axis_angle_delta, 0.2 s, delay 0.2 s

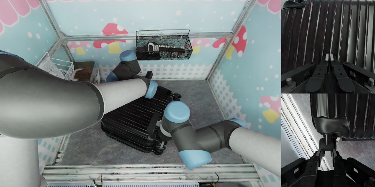R 305 -63 230, 2 3 -100, 90 -44 1, 22. L 586 18 231, -10 -29 -95, -94 34 -1, 1. Camera 82 46 880, 63 -1 -78, -2 -100 -1

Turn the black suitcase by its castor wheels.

right position: 0.1 0.0 -4.0; gripper: 7.0
left position: 0.0 0.0 0.0; rotation: 0.41 0.63 -0.66 0.1; gripper: 0.0
